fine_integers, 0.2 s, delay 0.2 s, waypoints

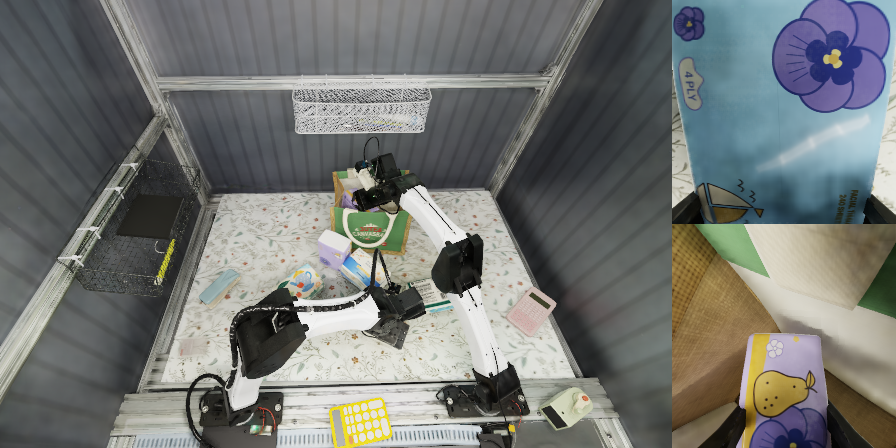R 569 -27 153, 49 44 -75, 52 -84 -15, 47. L 176 -56 47, 21 -10 -97, -46 -89 -1, 90. Camera -124 68 881, 63 -1 -77, -3 -100 -1
56908,-2677,15292,-25890,-6613,-8965,4743,17555,-5571,4702,29809,-7363,3616,9020

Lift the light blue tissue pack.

56786,-2481,12277,-26289,-6419,-8235,6858,17565,-5605,4634,29905,-7400,3461,9020
